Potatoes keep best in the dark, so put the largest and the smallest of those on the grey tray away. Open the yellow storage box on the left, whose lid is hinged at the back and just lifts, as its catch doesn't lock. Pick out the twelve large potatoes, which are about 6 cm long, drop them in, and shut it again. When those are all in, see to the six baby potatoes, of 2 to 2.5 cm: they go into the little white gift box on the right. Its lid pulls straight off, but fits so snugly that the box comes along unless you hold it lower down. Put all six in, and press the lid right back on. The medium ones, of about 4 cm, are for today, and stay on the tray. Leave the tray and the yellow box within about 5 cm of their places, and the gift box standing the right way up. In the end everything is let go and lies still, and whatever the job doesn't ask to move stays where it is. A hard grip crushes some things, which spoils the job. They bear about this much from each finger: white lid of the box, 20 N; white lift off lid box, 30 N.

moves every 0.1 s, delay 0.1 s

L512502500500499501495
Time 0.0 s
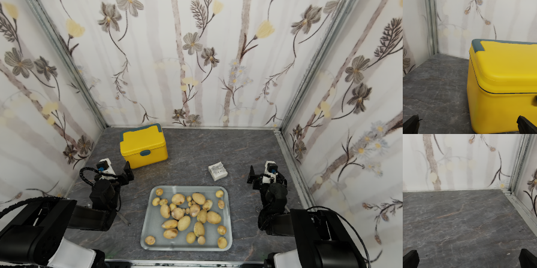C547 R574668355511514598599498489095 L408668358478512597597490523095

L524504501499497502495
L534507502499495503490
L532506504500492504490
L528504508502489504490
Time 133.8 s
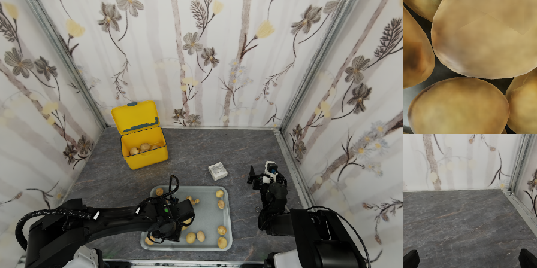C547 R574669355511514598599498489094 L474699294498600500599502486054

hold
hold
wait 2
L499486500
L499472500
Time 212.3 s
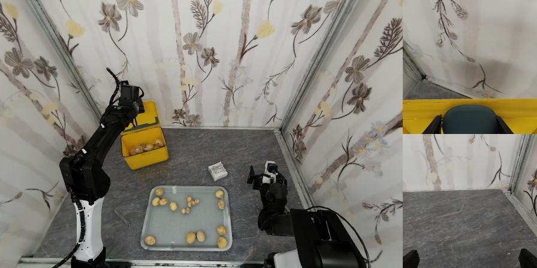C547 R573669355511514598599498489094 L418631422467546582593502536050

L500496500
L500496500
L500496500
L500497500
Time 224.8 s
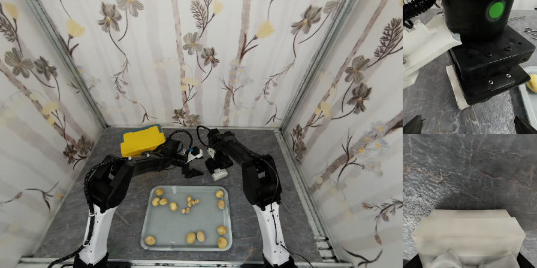C547 R525695365500600502591499542075 L508684365590543503503500400089

R500497502501500500495 L500503496
R500499501500500500495
R500499500500500500495
hold
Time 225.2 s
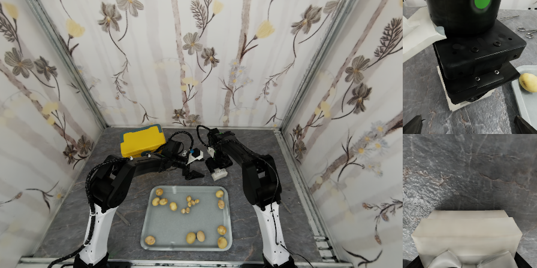C547 R525694366500600503591499541072 L508685364590543500501498400089

R501500499500500500507
hold
hold
hold
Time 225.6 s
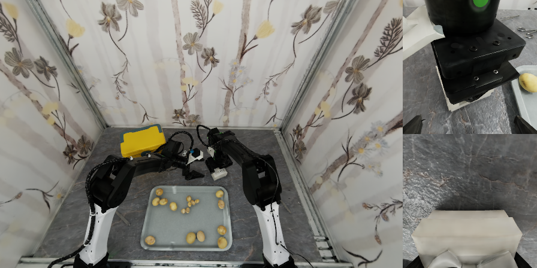C547 R525694366500600503591499541072 L508685364591543500501498400089

R502495499499502502500
R503491499499503503500
R505490498498508508500
R506489498497512513500
R509488498497515516500
R510487498497517517500
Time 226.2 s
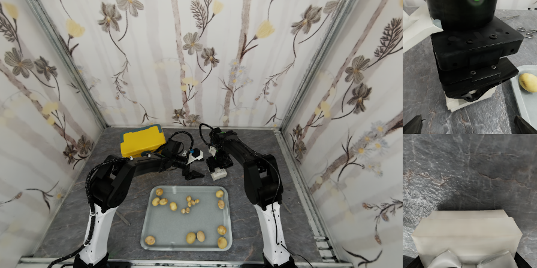C547 R526693366491600500594509533072 L508685364591543500501498400089

R508488498497517518500
R505488498497517519500
R503488498497516519500
R503488497497516519500
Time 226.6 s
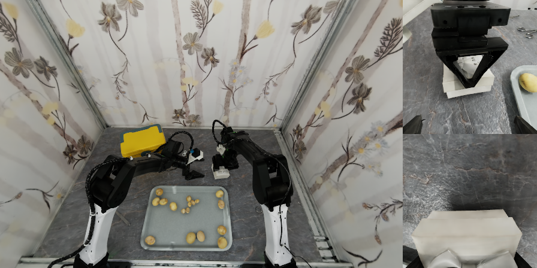C547 R530692365475597500596525516072 L508685364591543500501498400089

R502489497497514517500
R501489497497512515500
R498490498499508511500
R497490498500504507500
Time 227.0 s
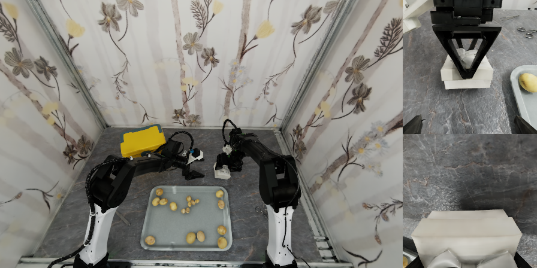C547 R531691365463593501593537502072 L508685364591543500501498400089

R497491498501502504500
R498491498501501503500
R499491498501501503500
R499491498
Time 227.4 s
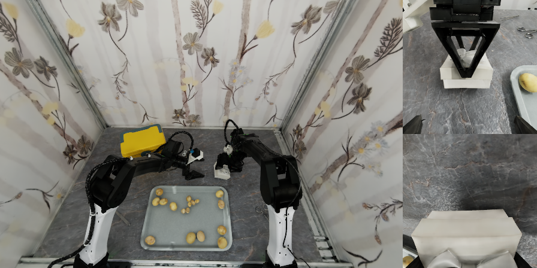C547 R531691365461592501592539500072 L508685364591543500501498400089

R499492499
R499493501
R500495501
R500497501
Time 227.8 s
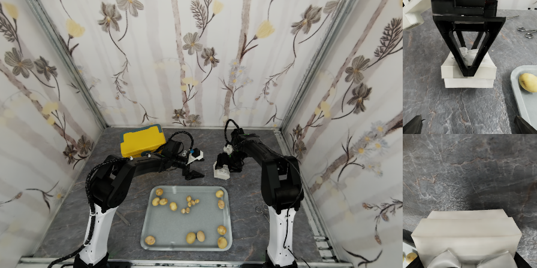C547 R530689364459591501591541500072 L508685364591543500501498400089

hold
hold
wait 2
L509503500
L517506501
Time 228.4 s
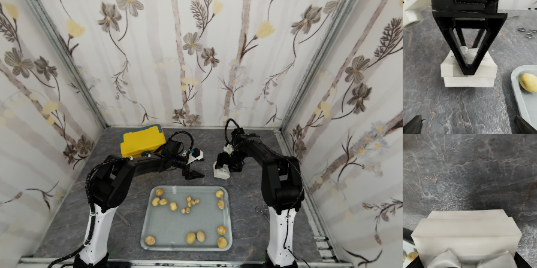C547 R530689364459591502591541500072 L508685364591543501501499400089

L525509502
L529505503
L524497506
L520492508503499498500
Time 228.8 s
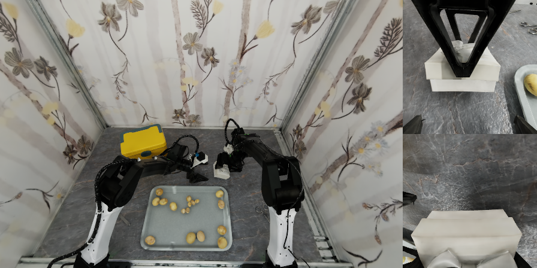C547 R530689364459591502591541500072 L514691362590544499500496400089

L517492509503499498500
L516494508502499498500
L513494506
L512494504
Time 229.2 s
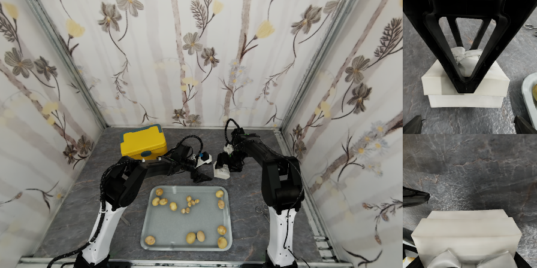C547 R530689364459591502591541500072 L518692363590544499501497400089

L512493505
L513493506503500498500
L514494506503500499500
L514494505
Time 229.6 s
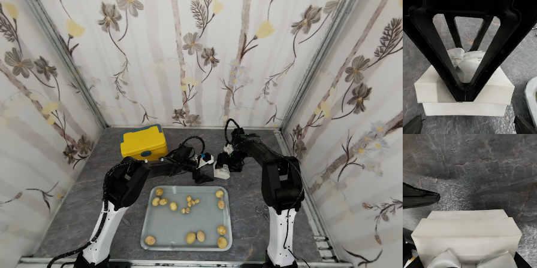C547 R530689364459591502591541500072 L520693363590544499501497400089

L511492505502500499495
L507491504502500498495
L505491505501500498494
L504491504501499499494
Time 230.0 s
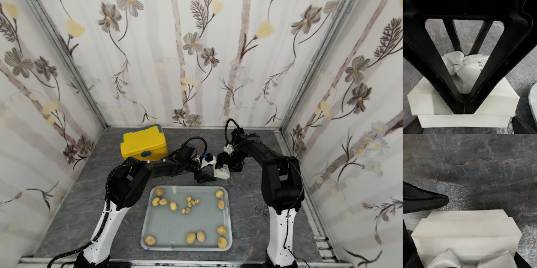C547 R530689364459591502591541500072 L522693363590544499501497400083

L504491504501500499494
L504491504502500499495
L504492504
L502495502
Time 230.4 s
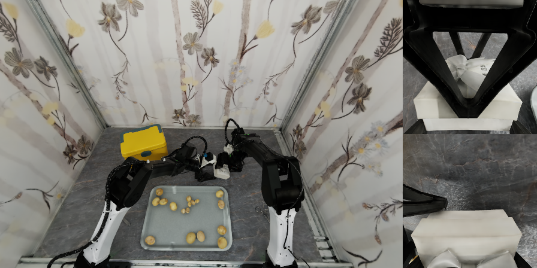C547 R530689364459591502591541500072 L523692364590543500501498400076

L501498500
hold
hold
L500500499499500500495
L500500500500500500495
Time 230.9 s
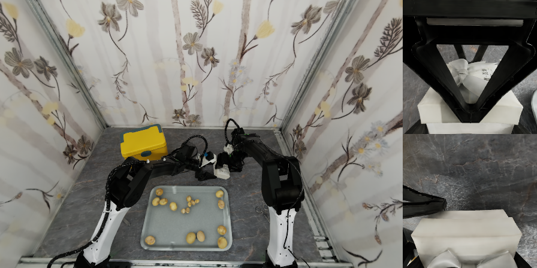C547 R530689364459591502591541500072 L523691364590543500501499400075

L500500500500500500494
L500500500500500500494
L500500500500500500494
L500500500500500500494
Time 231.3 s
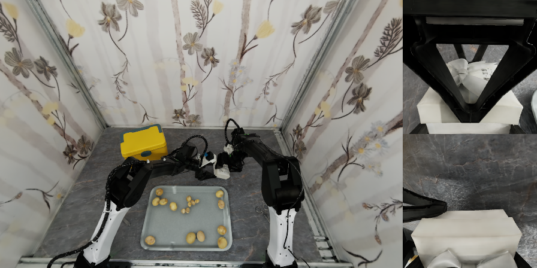C547 R530689364459591502591541500072 L523691364590543500501499400069

L500500500500500500495
L500500500500500500495
L500500500500500500507
hold
hold
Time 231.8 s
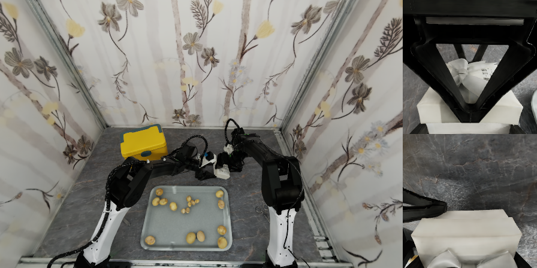C547 R530689364459591502591541500072 L523691364590543500501499400068

hold
R501499501500500499500
R502498501500500498500
R503496501500500497500
R503495500500499496500
R504495500500499496500
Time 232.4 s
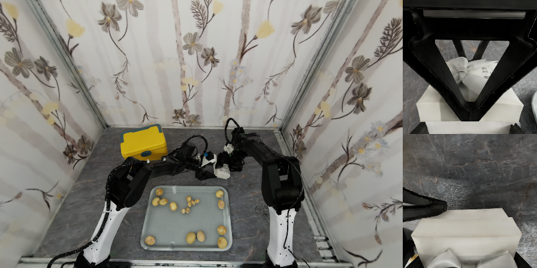C547 R531688365460592502592540500072 L523691365590543501501499400068

R505494500500500496500
R505493500500500497500
R506492499500500497500
R507489499
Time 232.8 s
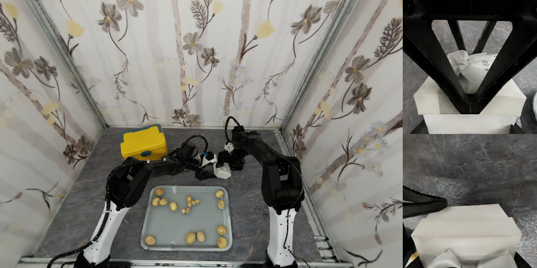C547 R532686365462592501592538500072 L523691365590543501501499400068

R508486500
R507487499
R506490499
R504494499
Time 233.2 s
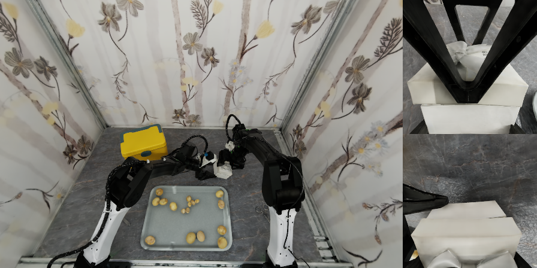C547 R533684365463593502593537499072 L523692364590544501502499400068

R503495498
R502495498
R502495498
R501496499
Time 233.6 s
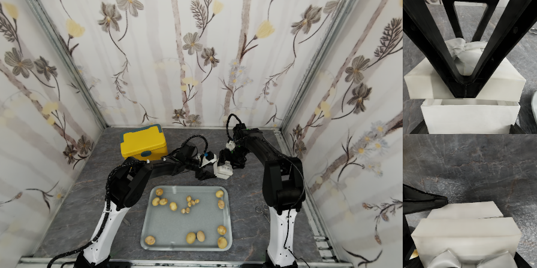C547 R533683365464593502593536500072 L523691364590543500501498400068

hold
hold
hold
hold
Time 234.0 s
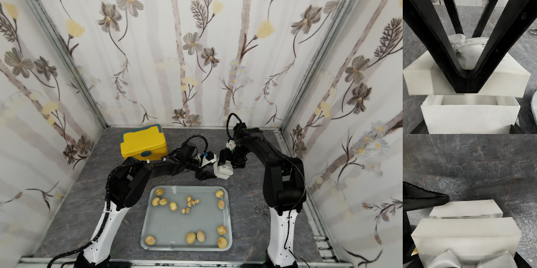C547 R534682365464593502593536500072 L523691364590543500501498400068

R508492499
R517483498500500501500
R529481496
R536482492500499503500
R538489488499498503500 L499503500
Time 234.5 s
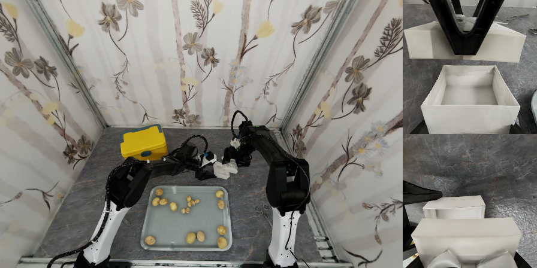C547 R541678365464593504593536499072 L523691364590543500501498400068

R536494485498498504500 L497507500
R521500486497497504500 L497506500
R516502485497497504500 L497509500
R513503486497497505500 L498509500
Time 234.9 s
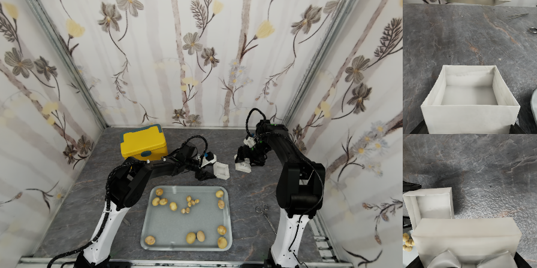C547 R554674364464593506593536498072 L523692364590543500501498400068

R513503486497497505500 L498510500
R511502488497498505500 L498509499
R508502488497498504500 L497508500
R504502489497498504500 L497507500
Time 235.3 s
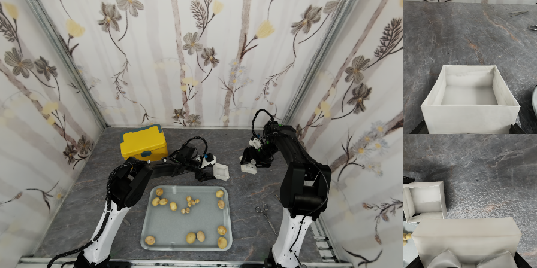C547 R560674362463593505593537500072 L523694364590543500500499400068

R502502489497498505500 L497507500
R503502490497499505500 L497508501
R503502491497499505500 L496509501
R502502491497499504500 L496509501
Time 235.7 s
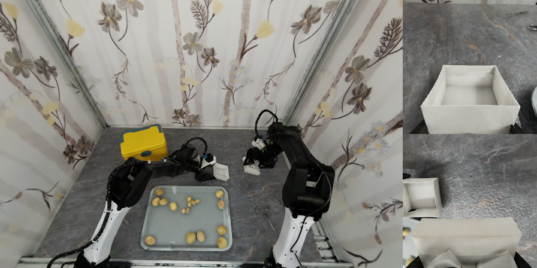C547 R564674361462592504593538500072 L523694363590543500500499400068

R501502492498499504500 L496510501
R499502493498499504500 L496510501
R497502494498499504500 L496510501499499501514
R494502494498499504500 L496510501499499501512
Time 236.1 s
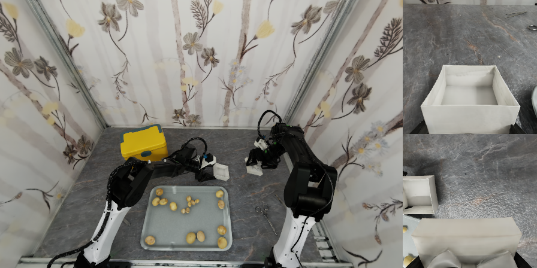C547 R566674360462592504592538501072 L523694363591542499499499400073

R493502494498500504500 L496510501499498501506
R493502494497500504500 L496507501
R493502494497500504500 L497502503
R494503495498500504500 L499498504
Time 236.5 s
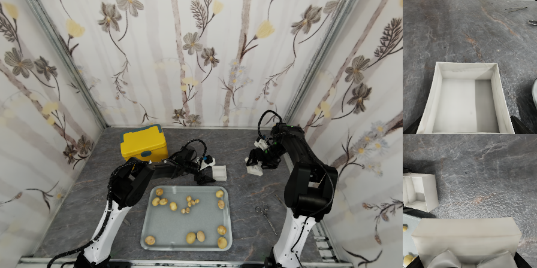C547 R566674360461592504592539501072 L522697363590543499500498400080

R495503496498500503500 L500498503
R497502498 L501498502
L501499501
hold
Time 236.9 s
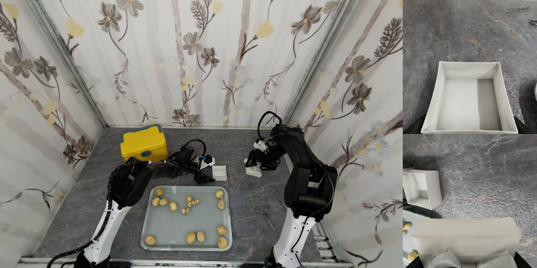C547 R565674358458591502591542500072 L522697363590543500500499400080

hold
hold
hold
L491490499
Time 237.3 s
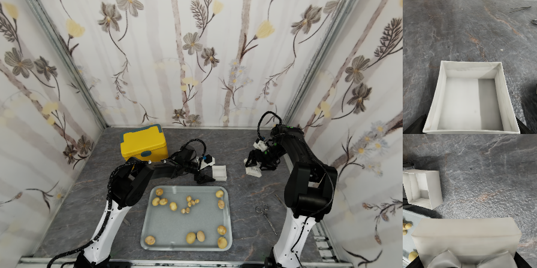C547 R564674358458591502591542500072 L522697364590543501501499400080

L480482499
L478474498503505506495
L481461500506510511495
L487455497509515516492
L490453492511518518492
